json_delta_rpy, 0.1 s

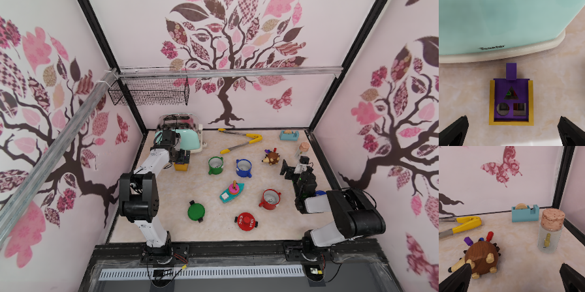R 369 -314 130, 98 -13 -15, -14 -99 -5, 95. L 434 284 115, 51 -5 -86, -11 -99 -1, 94. Camera -139 68 879, 65 0 -76, -2 -100 -1

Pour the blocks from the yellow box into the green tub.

{"left": {"rotation": {"roll": -0.1, "pitch": -0.2, "yaw": 0.1}}}
